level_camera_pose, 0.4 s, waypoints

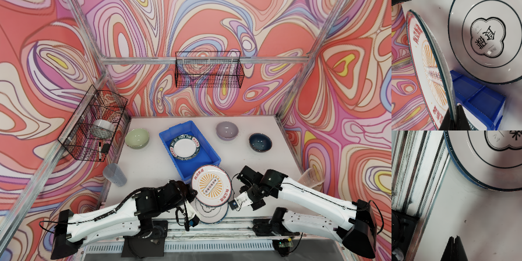R 224 789 221, -17 99 -3, -39 -4 92, 0. L -9 731 246, 62 66 42, -65 73 -21, 5. Camera 890, -1 77 64, 100 1 0
R556697305483599497461496592000 L498683311562566542435573479005

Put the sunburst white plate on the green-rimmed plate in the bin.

R558697304485599496461497592000 L499668327554557562454582465000
